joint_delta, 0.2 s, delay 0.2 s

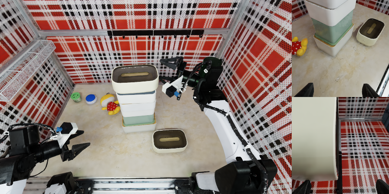R joints 4 83 81 2 -60 -89, 378 -134 452, 44 90 1, -1 -1 100, 88. L joints 12 34 50 -67 51 44, 159 203 265, 54 -68 -50, -79 -61 -1, 62. Camera -53 -65 795, 64 0 -77, -1 -100 -1

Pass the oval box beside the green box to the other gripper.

R417489488503419500499 L228486453662320293501
